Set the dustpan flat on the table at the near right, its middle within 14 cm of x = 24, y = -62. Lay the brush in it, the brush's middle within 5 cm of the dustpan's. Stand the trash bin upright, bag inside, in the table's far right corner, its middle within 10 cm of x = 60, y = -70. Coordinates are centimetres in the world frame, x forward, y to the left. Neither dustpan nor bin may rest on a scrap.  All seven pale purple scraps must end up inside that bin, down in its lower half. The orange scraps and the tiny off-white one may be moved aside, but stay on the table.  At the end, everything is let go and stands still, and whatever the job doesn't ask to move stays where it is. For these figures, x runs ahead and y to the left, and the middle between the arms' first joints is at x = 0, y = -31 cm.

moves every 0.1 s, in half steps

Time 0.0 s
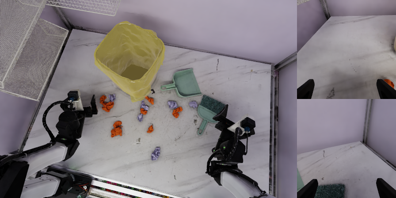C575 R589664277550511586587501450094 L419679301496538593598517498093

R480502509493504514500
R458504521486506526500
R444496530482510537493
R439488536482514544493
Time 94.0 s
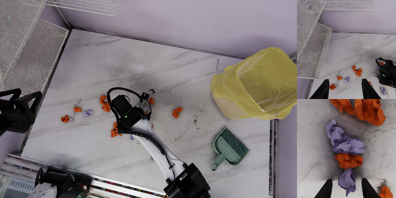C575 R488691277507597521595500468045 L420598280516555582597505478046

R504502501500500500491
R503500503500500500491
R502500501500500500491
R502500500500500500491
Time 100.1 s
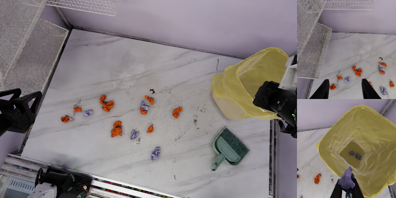C575 R586614287521579558595498468014 L420598280516555582597505478046

R575526537496488499500
R572532540496488501500
R557550548495488503500
R547564556491488504500
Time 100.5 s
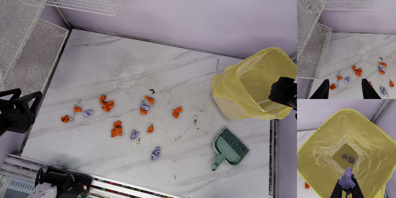C575 R598618291521581555595497469014 L420598280516555582597505478046

R529580559489490507500
R519584561489490507500
R514588556489492507500
R516584558491494506500
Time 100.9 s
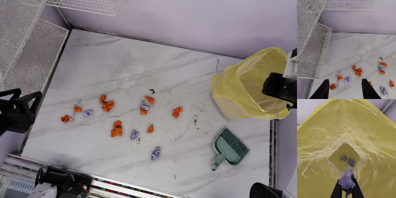C575 R601631298518585549596497471014 L420598280516555582597505478046

R514588548489496507500
R512592538488496509500
R505598519482496511500
R500598506478496512500
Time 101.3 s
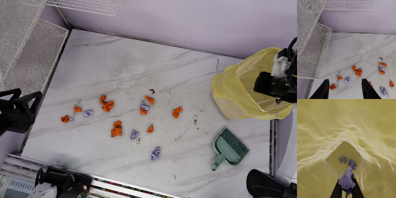C575 R602643301515590541596497471014 L420598280516555582597505478046

R495602497477496514500
R491610490473496515500
R482618486472494528500
R476624485472494538500
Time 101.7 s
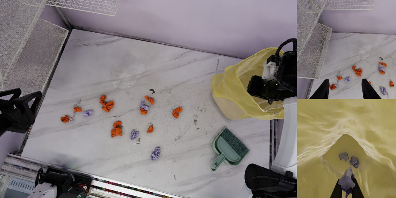C575 R601655300509595531596500472014 L420598280516555582597505478046

R472622486476494543500
R472608488481496542500
R478576493489496532500
R476568496494496526500
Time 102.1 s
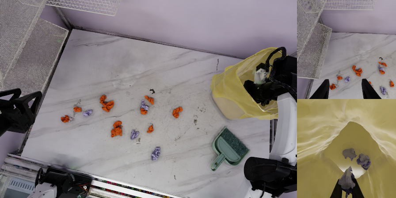C575 R598667299495597523595512471014 L420598280516555582597505478046

R479566499496494524500
R484568500498496523500
R491548506500496518500
R493548506502496516500
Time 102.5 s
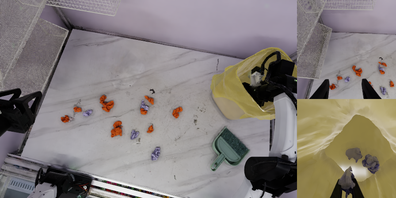C575 R597672298489597522594518472014 L420598280516555582597505478046

R491546506501496514500
R490552502499496515500
R490548502499496515500
R492546502502496516500
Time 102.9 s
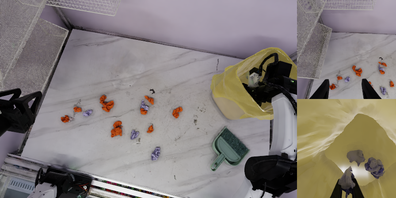C575 R596675299486596522594520472014 L420598280516555582597505478046

R492548502500498516500
R494544500499498515500
R494534501501498512500
R494534500499496511500
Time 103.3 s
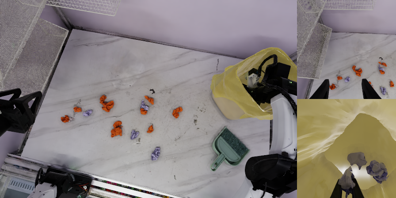C575 R596677299484596523593523472014 L420598280516555582597505478046

R493532498499498511528
R496528499499498511528
R495528497499498511517
R497526497498498509500
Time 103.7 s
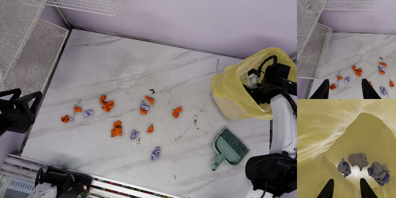C575 R596678299481595524593525473041 L420598280516555582597505478046

R497524497497498505500
R496516499
R496506499
hold
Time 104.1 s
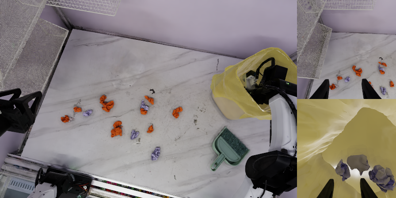C575 R595681299479595522593526473041 L420598280516555582597505478046

hold
R498496500
R499494502
R498494500
R498494500
R500494500
R500494500
R502496500
R502496500
R502496500
R500496500
R508462500500500490500
R516426498498500482500
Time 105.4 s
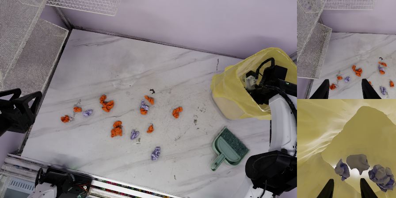C575 R596680298481596522593525473041 L420598280516555582597505478046

R528396503503502470500
R530390505505502464500
R526406498507502461500
R527398500512504456500
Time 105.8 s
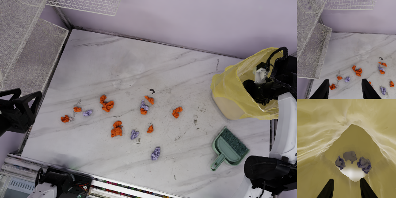C575 R600666300496597525596511473041 L420598280516555582597505478046

R528370514527504460500
R527340526541504467500
R519326518547504474500
R512320507548504478500
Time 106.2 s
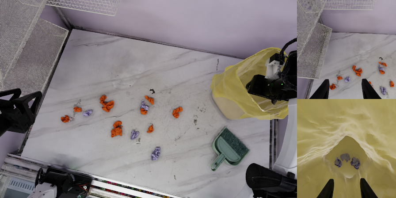C575 R602648301509592538596502474041 L420598280516555582597505478046

R501322477543504481500
R491332457535504485500
R475360442530502486500
R464386437524502490500
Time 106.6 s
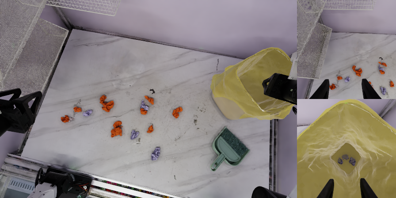C575 R599624293514584553596500474041 L420598280516555582597505478046

R446424441515500492500
R440442457513500495500
R434466467510500498500
R435484469508502498500
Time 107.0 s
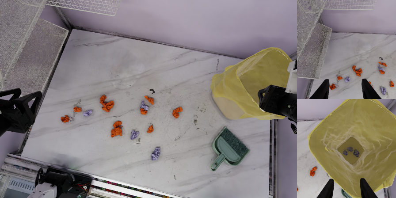C575 R587618283513583554597499478041 L420598280516555582597505478046

R437490468508502498500
R437488470510504498500
R439490472512504497506
R440496474512504497506
